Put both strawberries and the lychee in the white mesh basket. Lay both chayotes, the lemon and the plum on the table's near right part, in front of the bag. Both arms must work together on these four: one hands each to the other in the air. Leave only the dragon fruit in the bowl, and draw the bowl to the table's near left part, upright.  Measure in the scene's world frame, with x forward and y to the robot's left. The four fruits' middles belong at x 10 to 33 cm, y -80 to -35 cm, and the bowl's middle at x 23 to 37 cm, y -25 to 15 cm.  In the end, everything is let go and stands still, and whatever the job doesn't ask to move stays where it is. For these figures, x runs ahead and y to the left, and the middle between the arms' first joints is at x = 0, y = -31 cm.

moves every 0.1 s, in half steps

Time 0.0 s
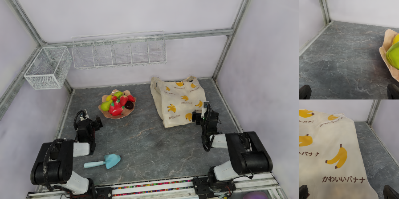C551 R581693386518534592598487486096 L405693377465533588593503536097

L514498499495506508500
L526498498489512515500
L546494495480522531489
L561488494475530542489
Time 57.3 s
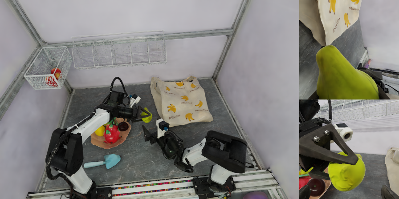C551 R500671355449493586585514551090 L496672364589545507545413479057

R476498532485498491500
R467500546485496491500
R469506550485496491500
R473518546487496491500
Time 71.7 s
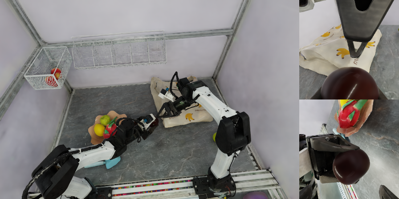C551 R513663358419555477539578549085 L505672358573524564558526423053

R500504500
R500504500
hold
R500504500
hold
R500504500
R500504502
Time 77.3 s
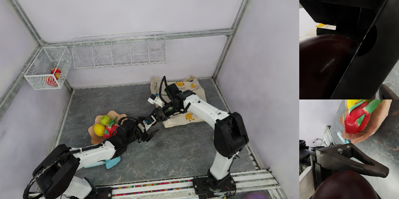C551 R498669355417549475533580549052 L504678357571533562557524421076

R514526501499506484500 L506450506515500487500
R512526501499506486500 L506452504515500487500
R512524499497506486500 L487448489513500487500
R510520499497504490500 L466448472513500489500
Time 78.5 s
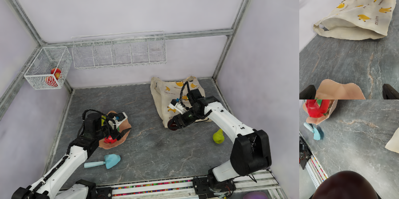C551 R530678351432573498561559554052 L464671357561547564556531423085

R646564478539510459500 L373576481455524549505
R644562480541510459500 L373582475451524547500
R643560486543510457500 L376578469451524545505
R643562486543508457500 L376570467453522543500
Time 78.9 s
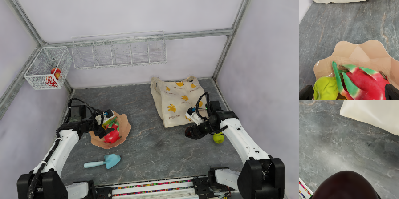C551 R554688345450584518577534555052 L441679361549570553546530417091

R629564491539506461500 L376566467455522541505
R613566496535502464500 L374564469455518543500
R574576503526496476500 L394558469457516535500
R545582511519492483500 L416548466462514529500
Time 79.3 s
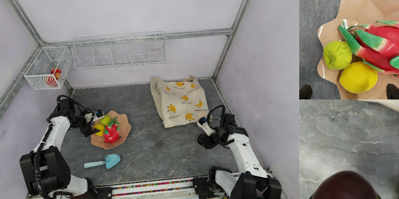C551 R570700341466588532584514552052 L422685363535584541536528411095

R521570517515490491500 L453536461469512518500
R510554523514492495500 L479528460473508508500
R506536526514496499500 L495522462476506502500
R506530524512498499500 L498520466478502498500
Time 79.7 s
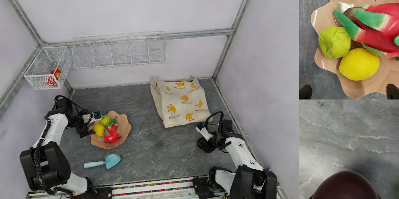C551 R572709341467589533583510555052 L417687362531588536531527409095

R505518520508498501500 L500518470480500499500
R503508516506498502500 L500518472480500497500
R501502514 L500516474482500497500
R501500510 L502510478486500497500
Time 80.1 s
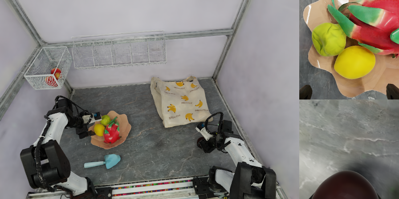C551 R572711342468588535583508556052 L417688360531590532531522407095

R499502508 L503506482490500497500
R498502506 L505502488494500498500
R496500506 L502500494
R496498506
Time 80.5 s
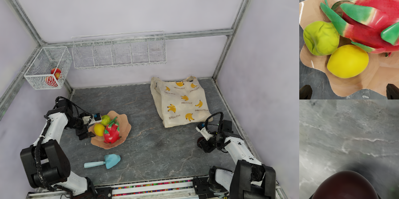C551 R573712343468588535583508556052 L417689358532591528531518407095

R496496504
R496498502
R496496502
hold
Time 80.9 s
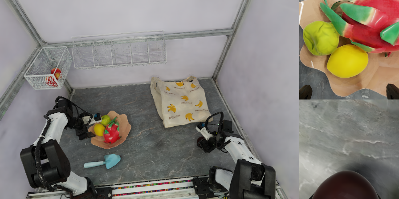C551 R572711343466587535582509556052 L417689358532591528531518407095

hold
hold
hold
R500498500500500498514 L507524511500496502500
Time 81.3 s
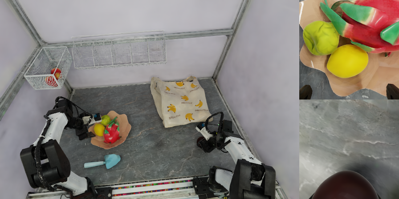C551 R572711343466587535582509556054 L417689358532591528531518407095

R500498500500500498512 L515548519500492506500
R502498500500502498520 L522570524498490506500
R504498500500502498512 L527584522496490504500
R506474498500502498507 L520578523498492504500
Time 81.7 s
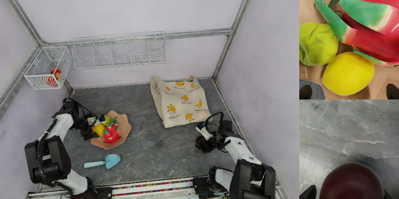C551 R572711343466587536582509556075 L420698361530591528532518407095

R508448495 L516570525500492504500
R509418491 L511546517502494502500
R511406485 L507528509
R508416474492498501500 L504516502500496502495
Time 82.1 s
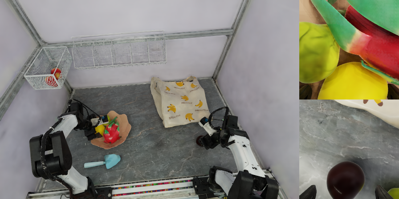C551 R574697345469586541583504555076 L421703364528591529534519408094

R502430468488498503500 L506512496498496502495
R496462468488496505500 L506514494498498502490
R492484471490496505500 L507514492498498500490
R492500477492496503500 L507512492498498500490
